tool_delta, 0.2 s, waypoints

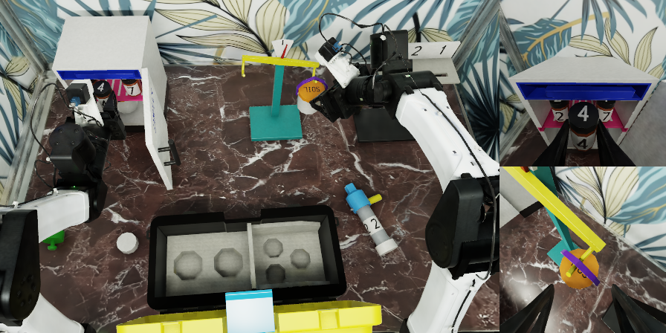R 168 677 523, -49 71 50, 71 -1 70, 77. L -307 657 497, -2 6 100, 100 -1 2, 36. Camera 843, 0 89 45, 100 0 0

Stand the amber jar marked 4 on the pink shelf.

R506496521502500498501 L495499518500499500490
